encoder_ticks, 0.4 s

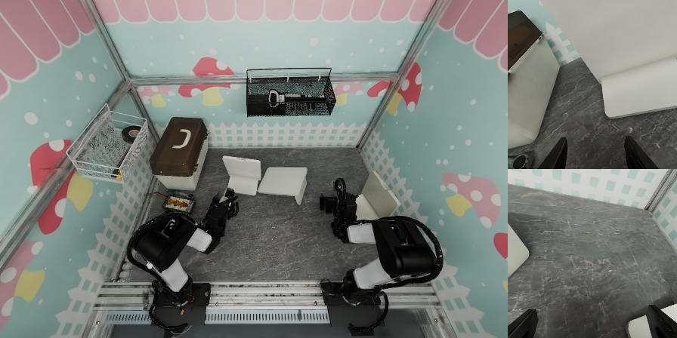R joints 2 89 20 45 11 -8, 378 -316 73, 90 -13 -42, -4 -98 21, 94. L joints -32 97 20 61 -30 17, 364 179 85, 96 -1 -27, -12 -90 -41, 50. Camera -125 45 883, 63 0 -78, 0 -100 0
2073,3063,2273,2556,2168,1956,94,1681,3154,2273,2739,1711,2241,50

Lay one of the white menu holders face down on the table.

2073,3063,2273,2556,2168,1956,94,1579,3207,2321,2781,1653,2363,50
